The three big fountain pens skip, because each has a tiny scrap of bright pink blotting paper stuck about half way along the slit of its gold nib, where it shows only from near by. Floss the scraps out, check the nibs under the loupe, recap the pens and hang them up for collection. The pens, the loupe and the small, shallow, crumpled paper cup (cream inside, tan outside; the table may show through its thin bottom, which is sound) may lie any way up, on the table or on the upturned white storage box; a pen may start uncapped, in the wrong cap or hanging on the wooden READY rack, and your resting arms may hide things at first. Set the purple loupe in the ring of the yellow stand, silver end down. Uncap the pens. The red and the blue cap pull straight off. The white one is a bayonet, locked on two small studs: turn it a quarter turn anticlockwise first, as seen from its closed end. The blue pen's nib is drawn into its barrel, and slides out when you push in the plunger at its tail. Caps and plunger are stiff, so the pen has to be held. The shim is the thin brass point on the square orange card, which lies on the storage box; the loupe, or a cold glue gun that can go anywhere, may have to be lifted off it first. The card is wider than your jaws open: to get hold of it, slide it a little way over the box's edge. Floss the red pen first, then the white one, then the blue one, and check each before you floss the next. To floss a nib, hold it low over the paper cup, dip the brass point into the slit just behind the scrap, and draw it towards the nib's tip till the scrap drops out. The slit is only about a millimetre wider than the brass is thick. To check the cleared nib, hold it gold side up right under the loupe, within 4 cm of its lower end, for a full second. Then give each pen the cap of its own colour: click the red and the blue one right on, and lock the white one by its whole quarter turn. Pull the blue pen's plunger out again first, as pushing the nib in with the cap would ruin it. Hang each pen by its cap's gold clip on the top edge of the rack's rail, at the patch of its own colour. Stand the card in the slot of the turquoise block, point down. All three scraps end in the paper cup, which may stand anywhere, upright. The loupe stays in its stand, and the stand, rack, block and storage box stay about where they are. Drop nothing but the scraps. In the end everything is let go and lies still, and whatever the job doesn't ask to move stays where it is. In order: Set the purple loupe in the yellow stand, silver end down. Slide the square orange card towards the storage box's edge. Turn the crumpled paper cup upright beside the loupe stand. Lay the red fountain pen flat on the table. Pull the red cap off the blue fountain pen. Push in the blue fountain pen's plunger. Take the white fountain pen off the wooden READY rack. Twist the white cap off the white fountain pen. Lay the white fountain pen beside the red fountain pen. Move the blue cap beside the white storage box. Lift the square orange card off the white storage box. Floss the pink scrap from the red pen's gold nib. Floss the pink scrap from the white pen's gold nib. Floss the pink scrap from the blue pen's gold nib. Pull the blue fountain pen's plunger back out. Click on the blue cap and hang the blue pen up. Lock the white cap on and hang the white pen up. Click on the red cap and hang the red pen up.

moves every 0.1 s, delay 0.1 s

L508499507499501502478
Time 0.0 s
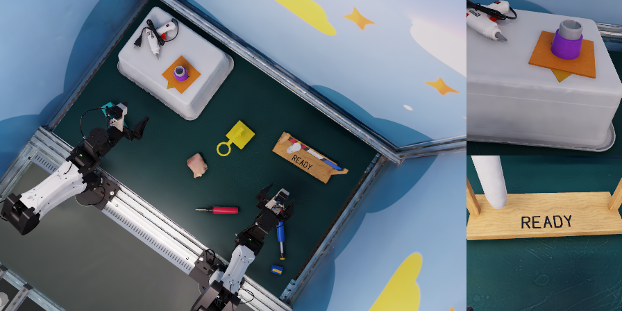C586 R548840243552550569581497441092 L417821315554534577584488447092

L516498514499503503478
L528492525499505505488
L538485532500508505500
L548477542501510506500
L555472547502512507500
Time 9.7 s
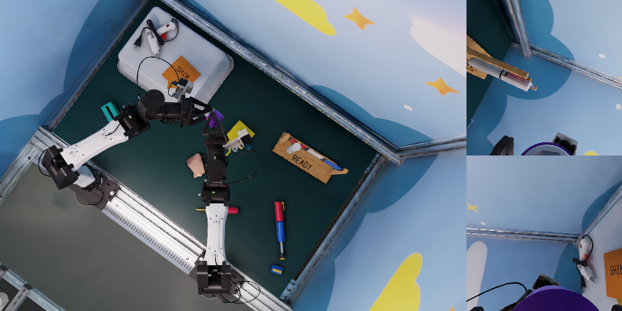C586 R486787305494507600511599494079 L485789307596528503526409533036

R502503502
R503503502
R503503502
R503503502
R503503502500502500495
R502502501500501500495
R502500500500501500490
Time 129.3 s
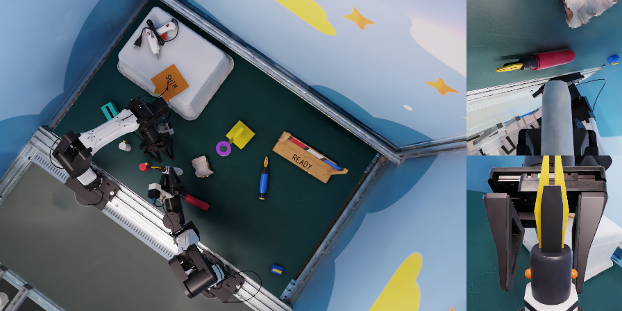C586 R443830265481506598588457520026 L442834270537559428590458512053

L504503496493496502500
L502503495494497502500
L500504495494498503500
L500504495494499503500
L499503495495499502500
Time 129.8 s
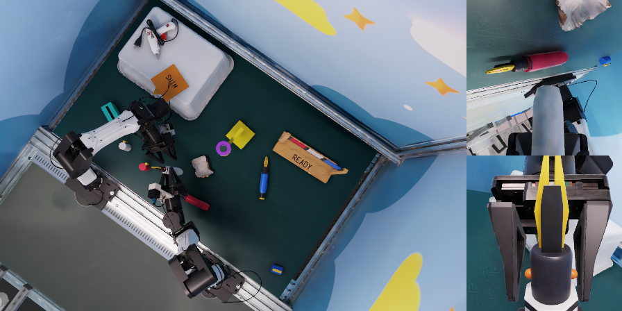C586 R443830265481506598588457520026 L444834270540557428589458516053

L499503496496499502500
L499502497498500502500
hold
hold
hold
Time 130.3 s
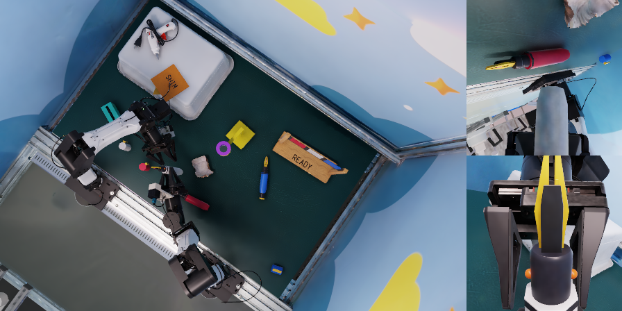C586 R443830265481506598588457520026 L444835269539555426590460518053

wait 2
L502500499500500499500
L503501497
L507503492500500497500
L511506487500500495500
L513510483500500495500
L515511482500499495500
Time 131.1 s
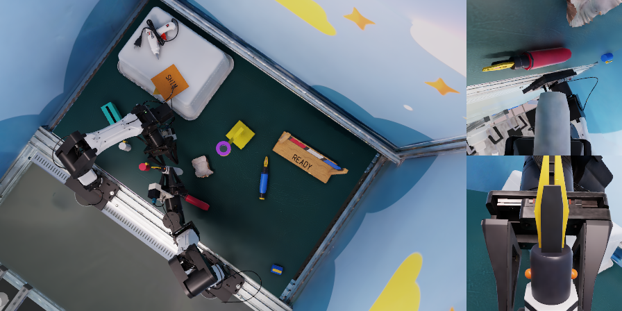C586 R443830265481506598588457520026 L445837265538554425590461518053

L515507485501498495500
L514504489502498495500
L512499495503498495500
L509496499503498494500
L506494501503498494500
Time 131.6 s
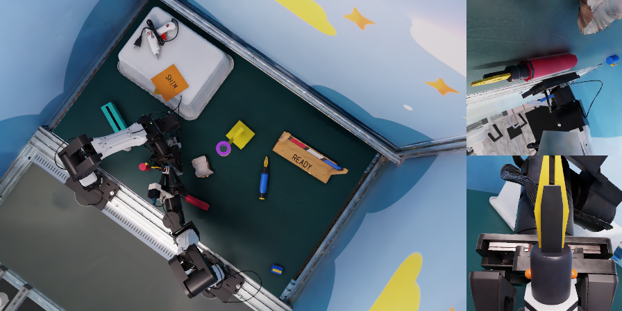C586 R443830265481506598588457520026 L449842259538553424590461518053

L503493501502499495500
L502492501502499495500
L502492500502500495500
L502492500502500496500
L501493500502500496500
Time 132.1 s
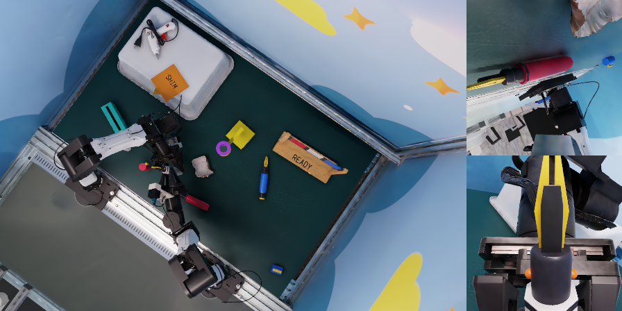C586 R443830265481506598588457520026 L450842259540553425589459519053

L501496500501500498460
L500499500500500499460
L500501500500500500464
L500501500500500500470
L500501500500500500470
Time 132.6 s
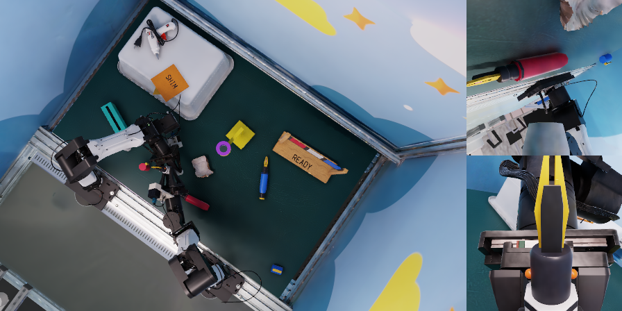C586 R443830265481506598588457520026 L450840259541553426588457519032

L500501499500500500470
hold
hold
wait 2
L499500499500500501514
L500500500500500500512
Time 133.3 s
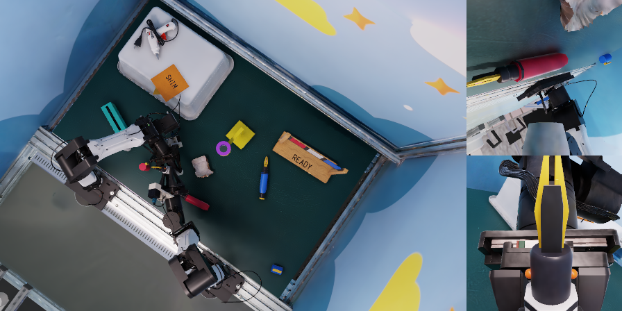C586 R443830265481507598588456520026 L450841259542553426588457519032

L500500500500500500511
hold
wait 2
L500499501499500500500
L500499501497501500500
L499499501491505498500
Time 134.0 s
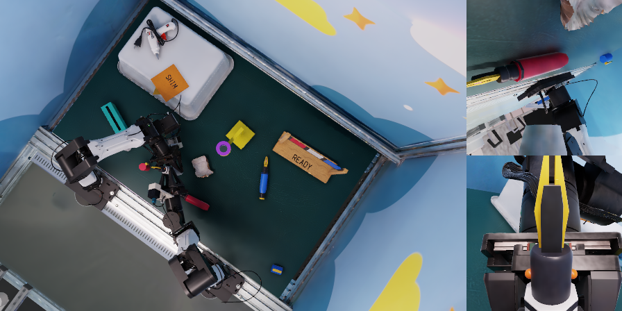C586 R443830265480507598588457521026 L450840259541552425588457519043

L500499500485508497500
L500501501482510496500
L498501499482510497500
L496498497487507498500
L496495497492504498500
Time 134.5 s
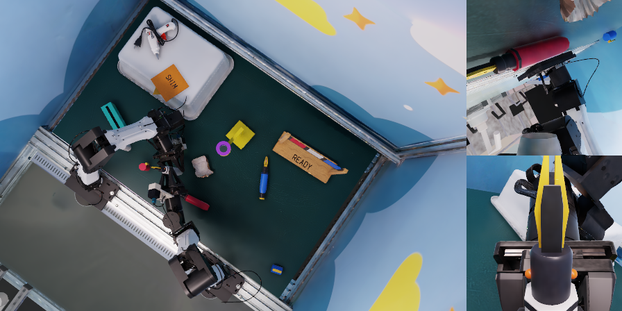C586 R443830265480507598588457521026 L451841259536539415588456517043

L496495498495502499500
L498498500497500500500
hold
L500501502
L500501502498500502460
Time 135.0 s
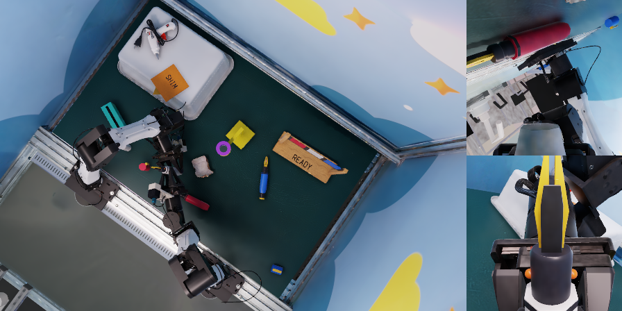C586 R443830265480507598588457521026 L450840258534534413588455517043

L500502502498500502460
L501501501498500501475
L501501501499500500475
L501500501500499500476
hold
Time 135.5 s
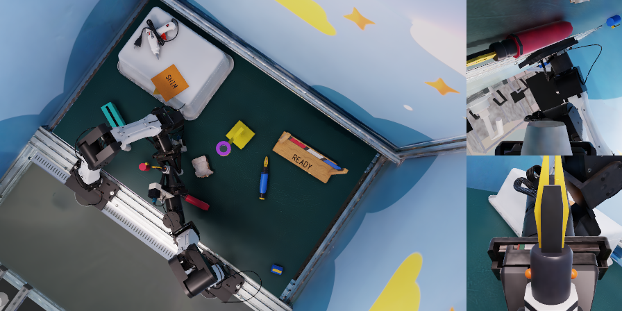C586 R443830265481507598588456520026 L450840258533534412588456517026

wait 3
R500499500500500501522
R500499500500500501522
R499499500500500501519
R500499500 L498500498
L497500496
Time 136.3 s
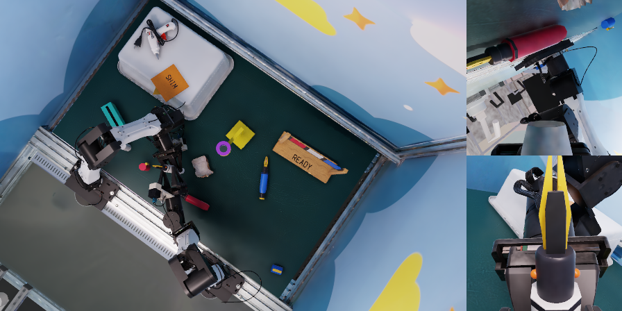C586 R443830265481507598588457520046 L451840260535533413588456519026

L497499496
L498499497
L498498498
R501499494 L498498499
R502499488 L498498499
R507499476498501500500 L498498499
R514500465496503501500 L499499499501502499490
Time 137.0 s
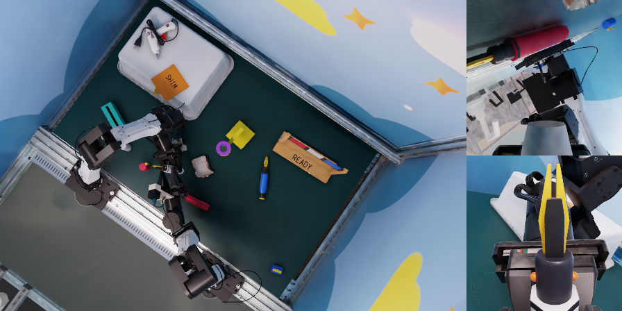C586 R443830263480506598588458521046 L450840259535533412588457519026

R533500462488511506500 L500497495508507492490
R550502463480518511500 L501497492514512486490
R572506467473527514500 L504494488524519476490
R585518468467532515500 L507492486532524467490
R596534470463537513500 L511491488537527461490
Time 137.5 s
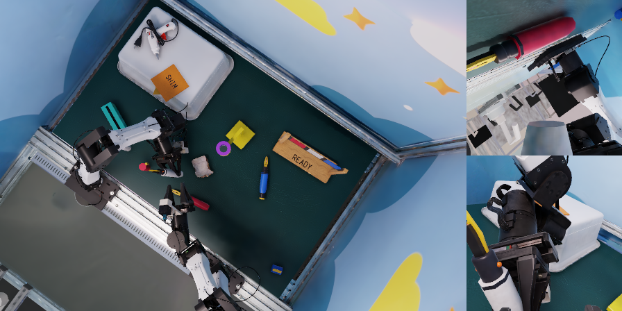C586 R459816249493512599598481509046 L449838254528541413581442498026

R600539470462541513500 L515491491539529458490
R602534466465544515500 L518491495539529457490
R600528463468545517500 L521490497539529457490
R592528456472545518500 L529494494538530458490
R583528451475544519500 L538497491537530459490
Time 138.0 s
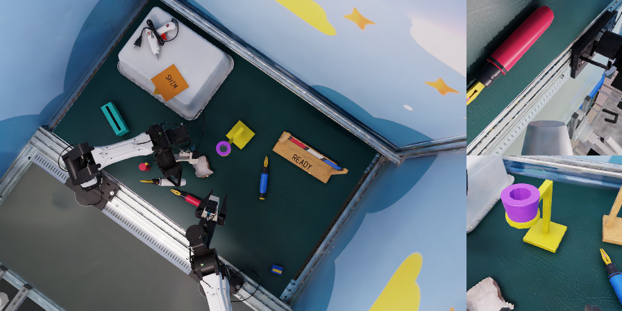C586 R498817241538544581590501457046 L451834247523564427537425446026

R564537437478543518512 L553509484535531462490
R550544427480543518512 L564520479533532465490
R539550416482544517506 L574528476532532467490
R538548409485547516500 L579537475531531469490
R538548404487549515500 L578541474530530470490
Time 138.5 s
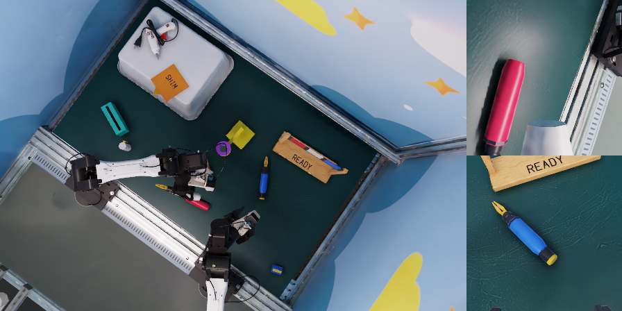C586 R518827221557566548558509419058 L466838236521578441486443419026

R535551402487549515500 L579537474529530469490
R530552405488548517500 L580534473528530468490
R525550410490546519500 L580533473527530468490
R520546421493540519500 L568533479523524472490
R516542433496534518500 L556534485519519477490
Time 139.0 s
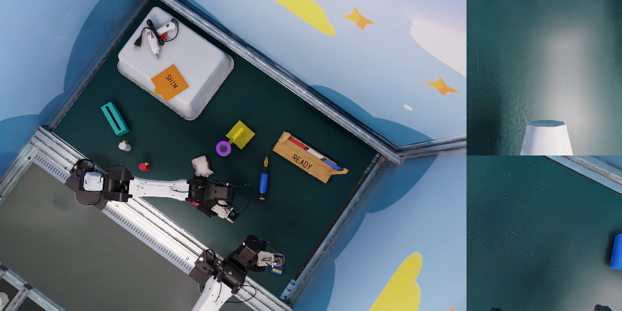C586 R535842185560580499488508401058 L490852222524587457440478423026

R508531459498519513500 L539532496513511483490
R504521478499508509500 L530529501508506487490
R499513494498499505500 L525523503504502489490
R497508496498498504500 L521521503503501491490
R494509495497498505500 L518520502502500493490
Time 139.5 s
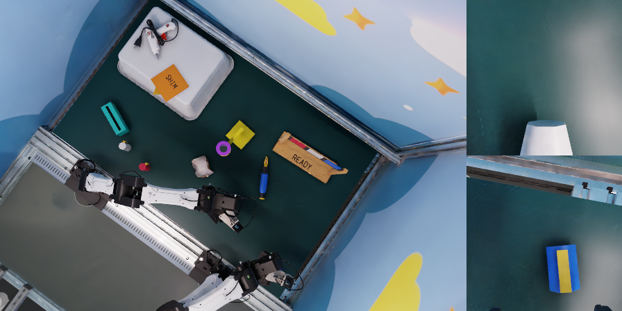C586 R540850172548586485461506408058 L497861219529588463428494431026

R492509494496498505500 L517519503502499494490
R492509494496498505500 L516516502502499495490
R492509494495498505500 L515515502502499495490
R492508494496499505500 L515514502502499495490
R494506495497500504500 L515513502502499495490
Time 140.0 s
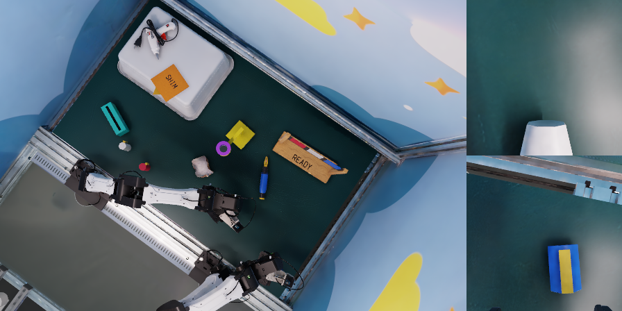C586 R540852172547587485463504407058 L498863219530588463428496431026

R495503495498500502500 L513511502501499496490
R496502496 L511505501501500496490
R497501497 L508500500500500496524
L505500500500500498524
L502500500500500499521
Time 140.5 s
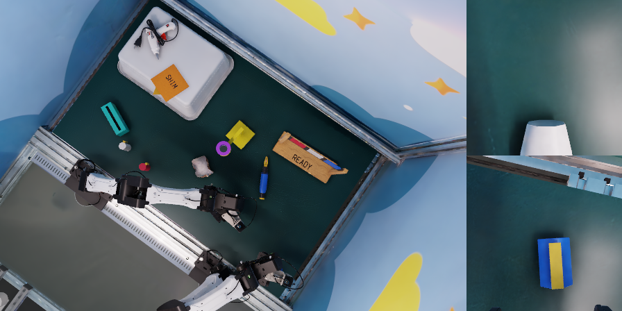C586 R538853171544588483463501407058 L501866219534587465428500431037

hold
hold
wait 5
R502502499 L498495501
R502504498500498500500 L498490501
R504509497500496500500 L497478502
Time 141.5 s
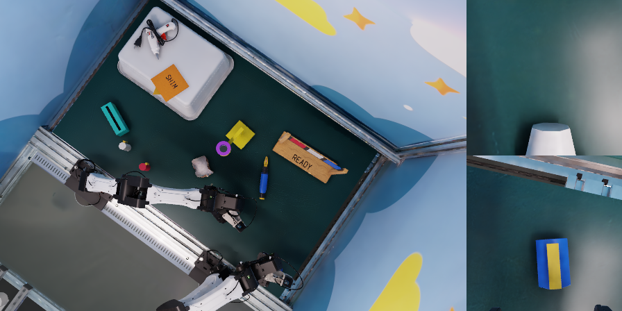C586 R538853170545588483462501407058 L501866219534587465428500431048

R507512497500494499500 L496466503
R511516499501493499500 L490456510500497500500
R516519501503492498500 L484448517499493498500
R520521504503493498500 L468443530499486496500
R523522505504494497500 L457440540499479494500
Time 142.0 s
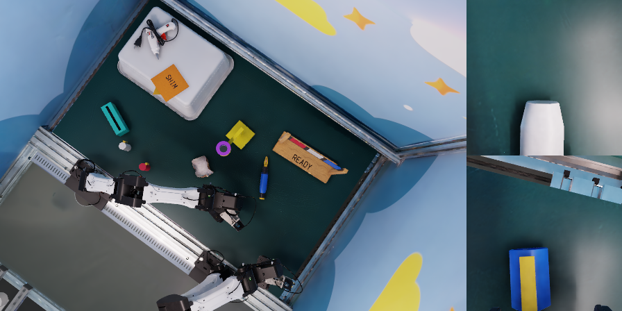C586 R539861165542589481464497407058 L495860223531589467430497428048

R523516508504494496500 L453442546499475492500
R522510508504495494500 L457443548498473490500
R518503509504496494500 L459449548498472489500
R511503508504497496500 L457453548498471490500
R506503507504497498500 L460457544499473491500
